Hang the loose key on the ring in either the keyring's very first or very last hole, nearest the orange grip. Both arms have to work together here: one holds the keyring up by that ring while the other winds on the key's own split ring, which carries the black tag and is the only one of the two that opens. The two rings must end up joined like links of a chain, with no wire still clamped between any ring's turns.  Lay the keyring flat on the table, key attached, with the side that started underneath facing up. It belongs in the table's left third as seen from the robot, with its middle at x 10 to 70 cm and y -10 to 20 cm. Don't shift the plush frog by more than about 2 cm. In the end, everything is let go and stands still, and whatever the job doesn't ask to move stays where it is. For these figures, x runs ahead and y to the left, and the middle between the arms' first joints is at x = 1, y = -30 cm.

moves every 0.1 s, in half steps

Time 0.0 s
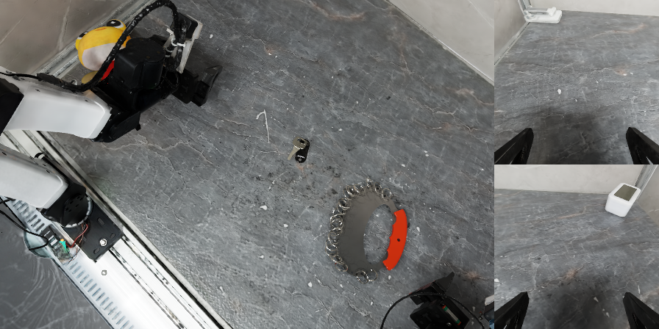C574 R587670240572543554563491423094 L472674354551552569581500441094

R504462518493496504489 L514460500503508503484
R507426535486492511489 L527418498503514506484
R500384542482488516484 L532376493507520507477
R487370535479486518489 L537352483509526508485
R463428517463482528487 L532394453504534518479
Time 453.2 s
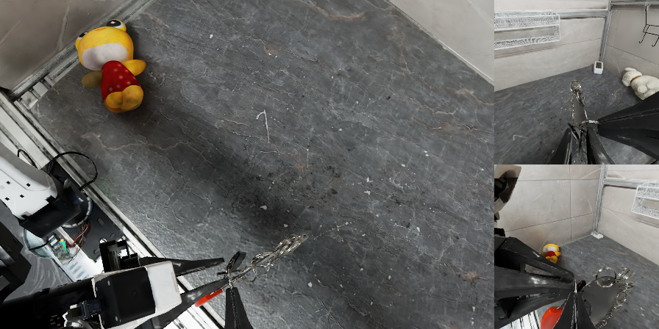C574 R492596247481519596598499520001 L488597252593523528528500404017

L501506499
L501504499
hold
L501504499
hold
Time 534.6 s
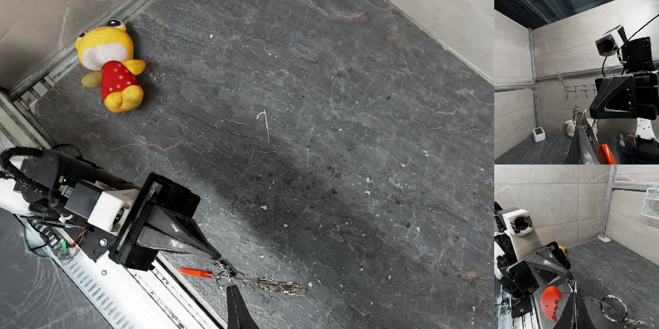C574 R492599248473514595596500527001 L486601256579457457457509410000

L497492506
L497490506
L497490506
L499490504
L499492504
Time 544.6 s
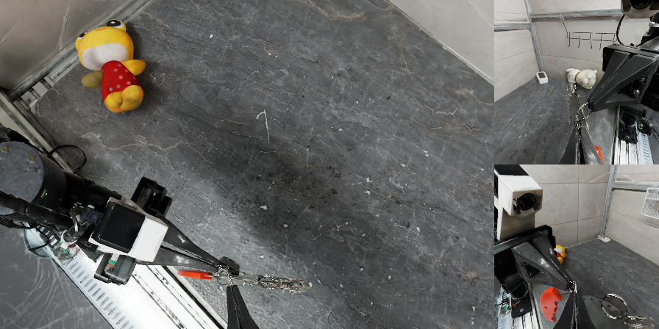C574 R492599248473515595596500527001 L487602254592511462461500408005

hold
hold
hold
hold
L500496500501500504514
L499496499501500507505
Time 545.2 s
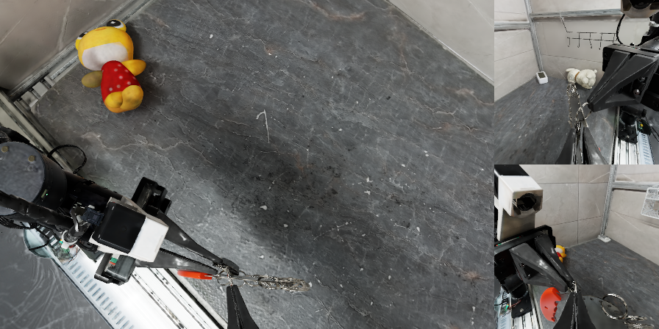C574 R492599248473515595596500527001 L487602253592512462461500408012

L499492499503500511500
L497484503506500514495
L494478503506500514500
L493484504507500516500
L492494503506500514500
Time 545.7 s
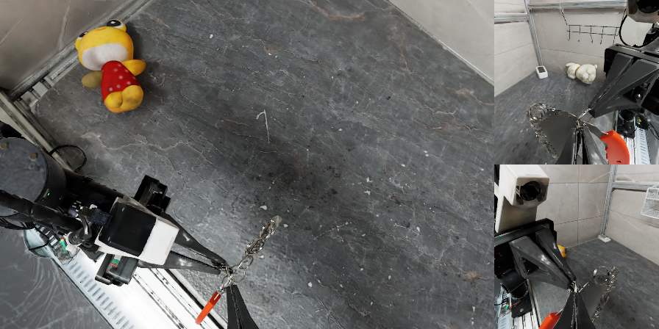C574 R492599248473515595596500527001 L488600253591518462462499408009

L492500503506500511500
L492500503504500507500
L494496503
L494490503
L494488503
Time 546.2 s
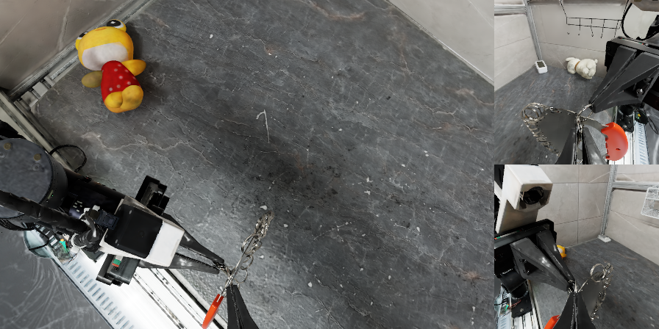C574 R492599248473515595596500527001 L487602254590523462462499408009

L496488501
L497494503
L499498501
hold
hold
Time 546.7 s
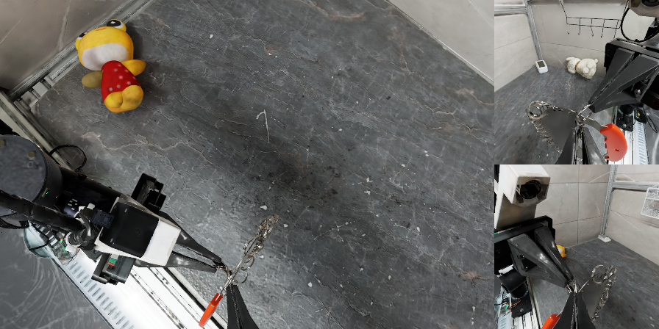C574 R492599248473515595596500527001 L487601254590524463462499408009

hold
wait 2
L501498499499496499500
L500498497499492499500
L500500497497492494500
L501500501494492492500
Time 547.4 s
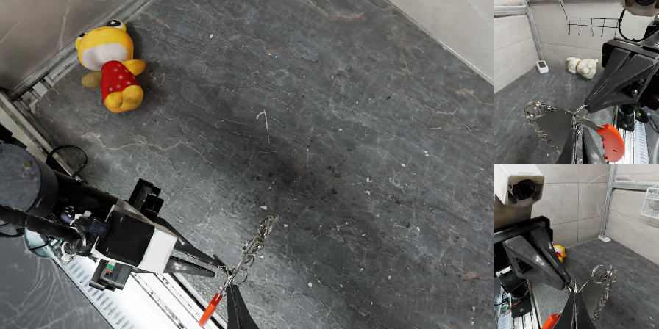C574 R492599248473515595596500527001 L486601253590524464462501407009

L506504506493492487500
L506516503491492486500
L503514500491496486500
L501508499490498484500
L503504500490498484500
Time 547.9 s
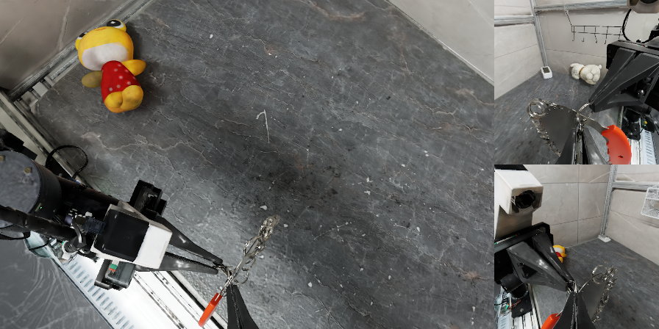C574 R492599248473515595596500527001 L487602254593516466466501406009

L503506497490498484500
L503506497491498489500
L503506497493500493500
L501506499496500496500
L501508499
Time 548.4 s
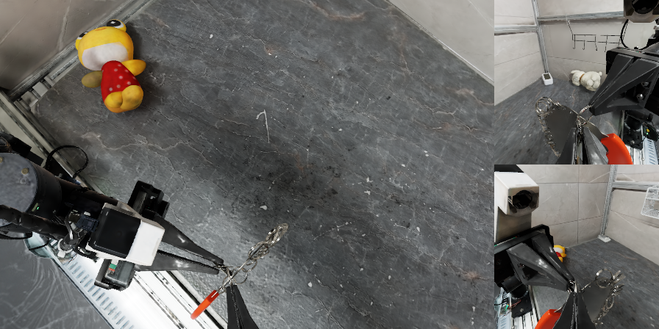C574 R492599248473515595596500527001 L487601253594509467466501406009

L501512499
L501512499
L500508500
hold
hold
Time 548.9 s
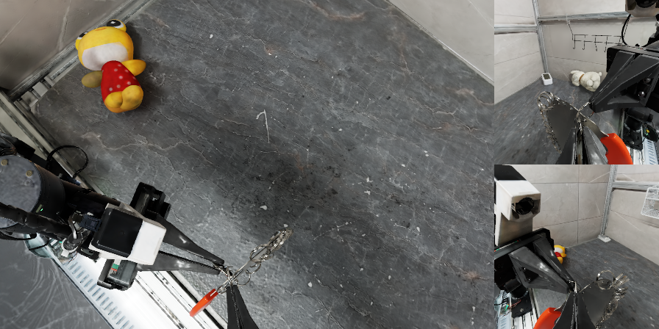C574 R492599248473515595596500527001 L487603253594508467467500406009

hold
hold
hold
hold
hold
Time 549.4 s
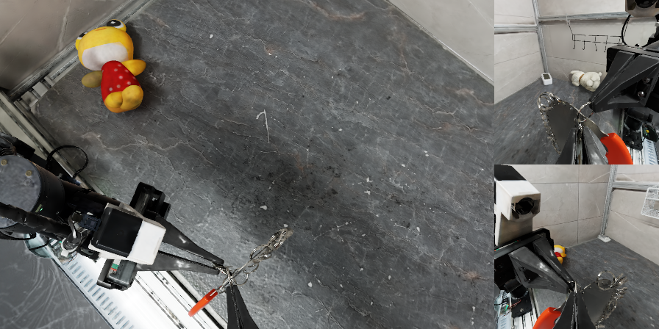C574 R492599248473515595596500527001 L487603253594508467466500406009

hold
hold
hold
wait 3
L500500500501498510500
L499498499506494520500
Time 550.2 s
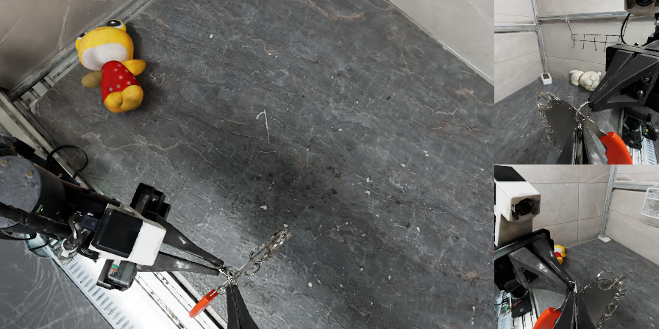C574 R492599248473515595596500527001 L487603253594510466466500406009

L499494501507492527500
L499486504509490528500
L500496511510486532500
L499504513513486535500
L496506513513486535500
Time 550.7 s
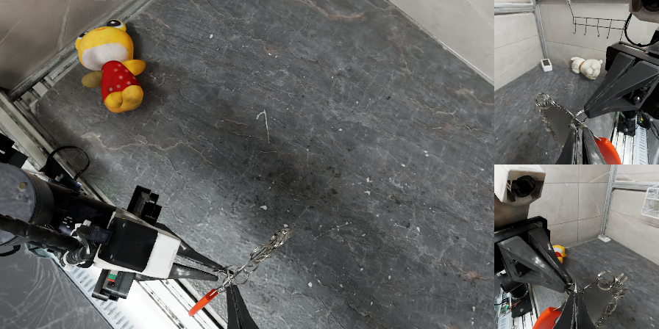C574 R492599248473515595596500527001 L487600252591526469469498405009

L494506514513484535500
L494508514511488525500
L494508514509490517500
L494510514507492510500
L494502511504494507500
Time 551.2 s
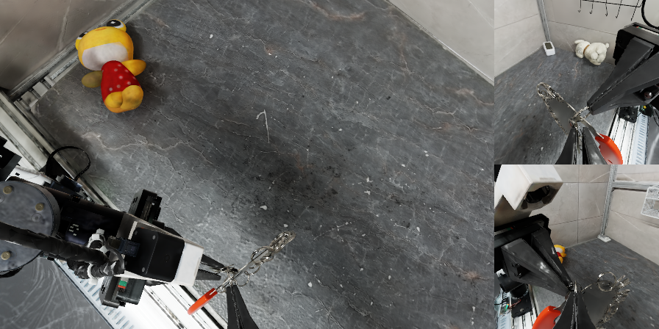C574 R492599248473515595596500527001 L487602252588540474472499404009

L497494509
L499490507
L499488507
L500492506
L500496503
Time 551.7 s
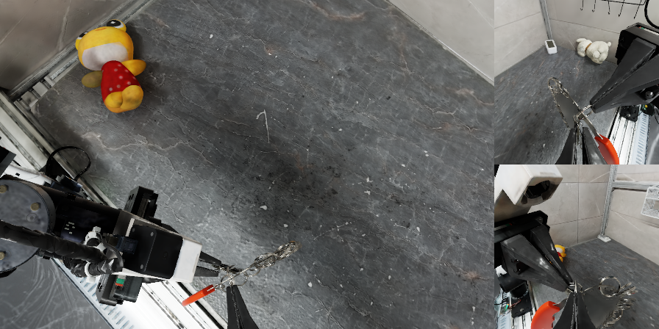C574 R492599248473515595596500527001 L487602253588541476474499403009

hold
hold
hold
hold
hold
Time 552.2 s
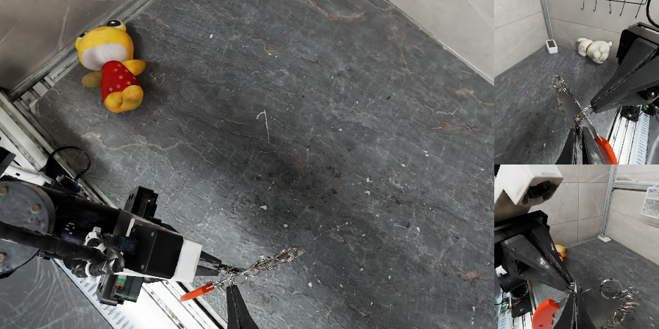C574 R492599248473515595596500527001 L487602253588541477474500403009

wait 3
L501500501499492499500
L500500503499484499500
L501500504500478500500
L503500511500472500500
L504500516500476500500
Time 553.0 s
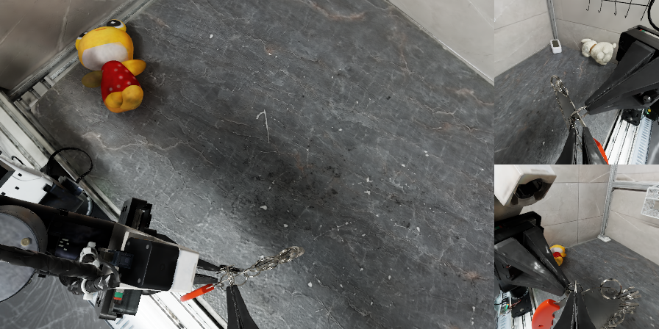C574 R492599248473515595596500527001 L486601252589541482481499402009

L504502518501482499500
L503502517501488499500
L501502513500492500500
L500504508
L500504506
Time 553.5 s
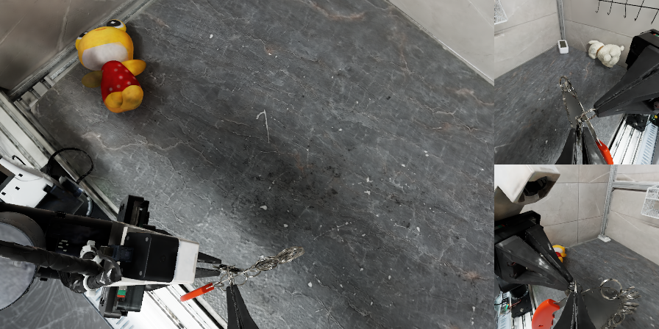C574 R492599248473515595596500527001 L487601253591540488487499401009

L499504504
L500504503
L500504503
L499504501
L499504501
L499504501
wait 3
L496500501
L496500501
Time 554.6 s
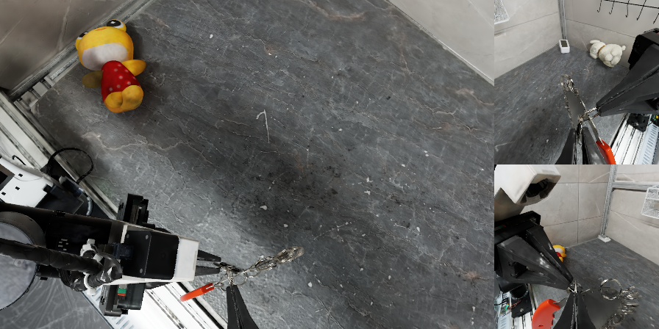C574 R492599248473515595596500527001 L486601254591541489488499401009

L494500503
L496500501
L494500500
L494500500
L494498500
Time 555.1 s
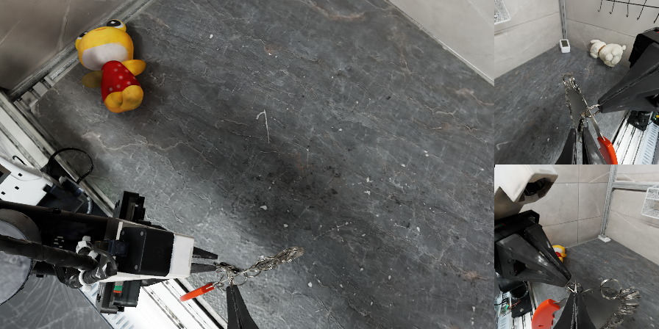C574 R492599248473515595596500527001 L486601254591541489488500401009

L494498500
L494498500
L496498499
L497496497
L497498497
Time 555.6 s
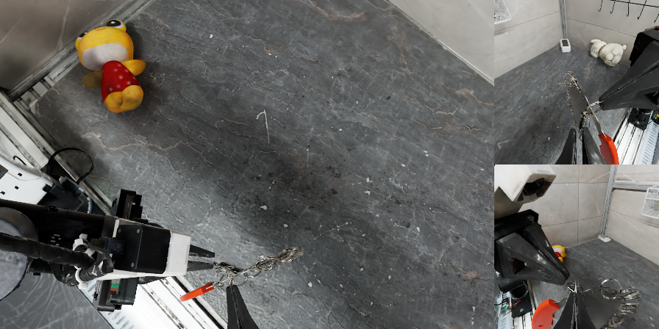C574 R492599248473515595596500527001 L485601255591541489488500401009

L499498496
L500496497
hold
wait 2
L499496499501494499500
L499496496500488497500
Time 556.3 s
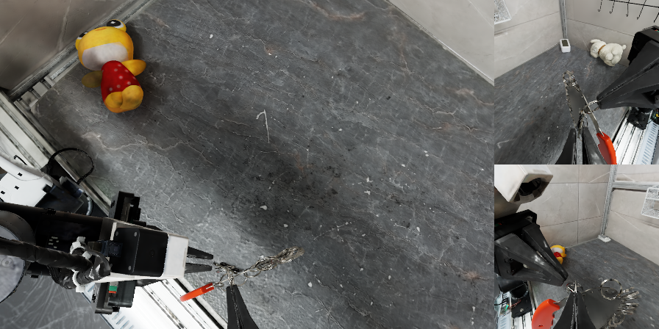C574 R492599248473515595596500527001 L484601254591541489488500401009

L499496496500484497505
L501498501500480497505
L503498506500478497500
L506498506501478499500
L504496507501478499500
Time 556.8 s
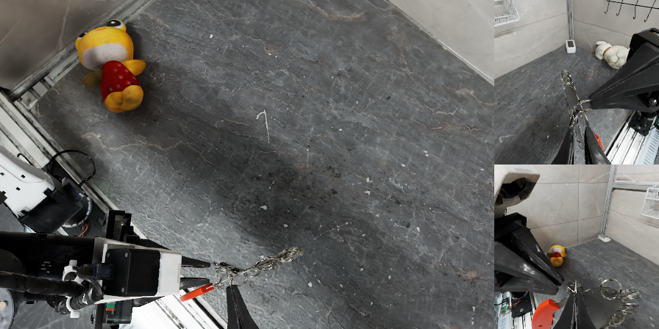C574 R492599248473515595596500527001 L484601252592539497497500400013

L504496507501478499500
L503500508500482500500
L503500511500488500500
L503500511500492500500
L501500507
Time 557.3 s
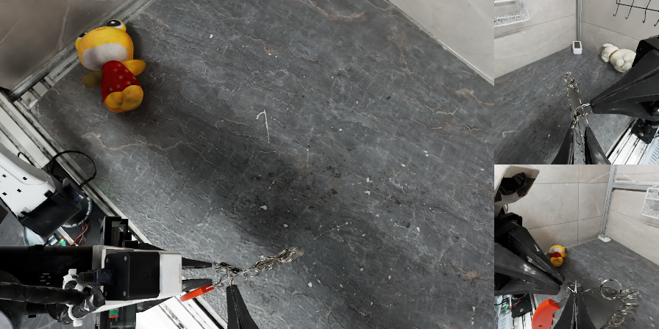C574 R492599248473515595596500527001 L485601252592539503503499400013

L501500507
L500502506
L501502504
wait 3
L504502499
L504502499
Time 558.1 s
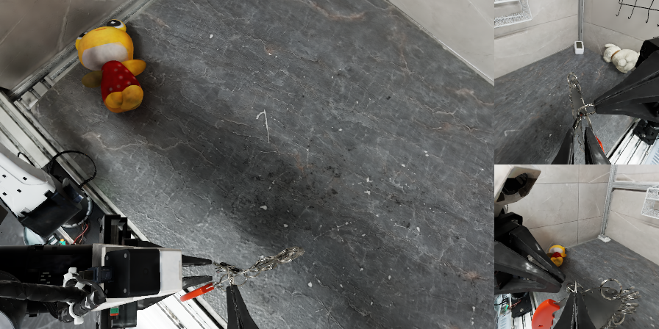C574 R492599248473515595596500527001 L485601253592539505505500400013

L507502499500498500500
L507502499
L510502499
L510500501
L510498499
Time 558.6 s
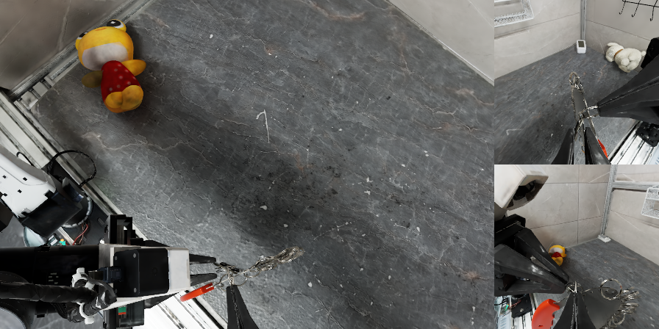C574 R492599248473515595596500527001 L486601253592540507507501400013

L510500496499500499500
L510500493
L507500493
L506496494
L503494494
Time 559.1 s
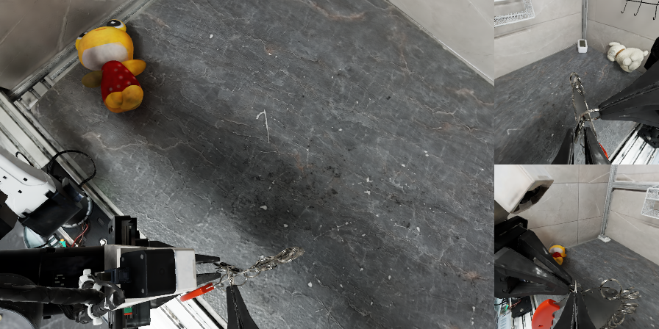C574 R492599248473515595596500527001 L486602253591540507508501400013

L503494494
L503496494
L503496494
L501498496
hold
hold
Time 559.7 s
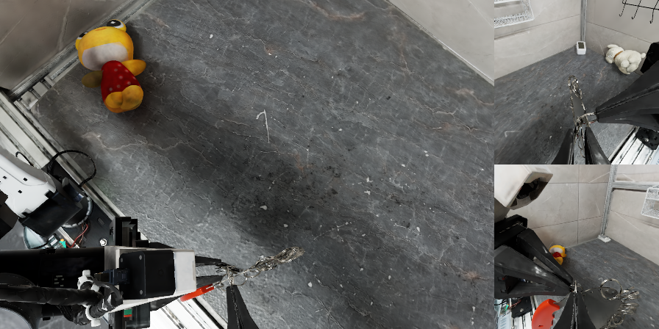C574 R492599248473515595596500527001 L487601253592539506507500400013

hold
hold
hold
L499502501500500500495
L500502503500500500495
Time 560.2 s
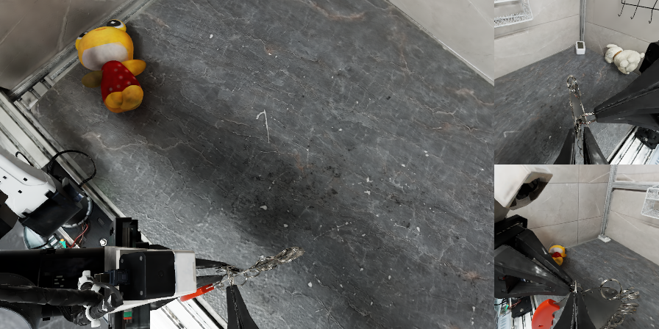C574 R492599248473515595596500527001 L487601252592539506506500400009

L499502501500500500495
L499502501500500500495
L500502500500500500495
hold
hold
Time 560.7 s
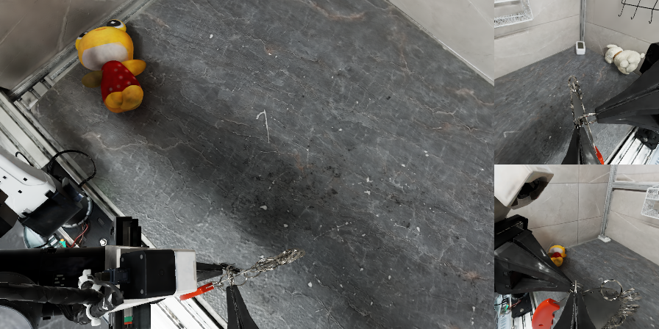C574 R492599248473515595596500527001 L487601252592539506507500400002

hold
L500502500501500501507
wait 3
R500500500497500503500 L499502501501504496500
R500500500497500506500 L496502501501506490500
R503500500496500510500 L496502501499508484500
R503498500496500513500 L497498500500510483500
R504498499496500516500 L499496501500510483500
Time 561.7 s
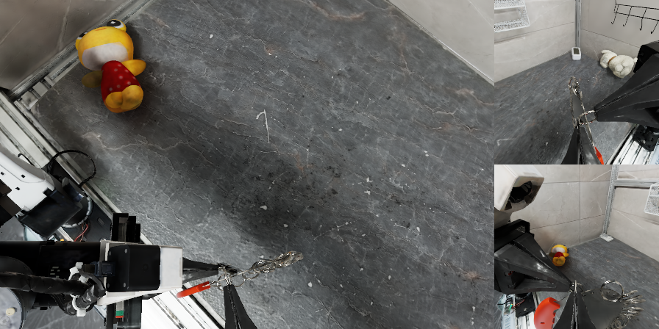C574 R491599248472515595596503528001 L486602253594533502502498400002

R504496499496502516500 L501494501498510482500
R507496499496502516500 L501494501498510482500
R506496497496502516500 L501494501496508482500
R506496497496502516500 L501492501496508482500
R504496499496502516500 L501492501496506482500
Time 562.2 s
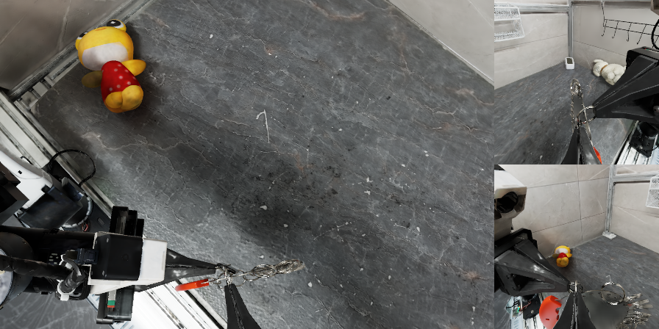C574 R491600248471515595596510527001 L486602253597523494495496400002

R506496497497502514500 L501492501496506479500
R506496497497500514500 L501490501496506479500
R506496497497500514500 L501490501493506479500
R506496497497500514500 L501488501493506479500
R506496497497502511500 L501488501494504483500
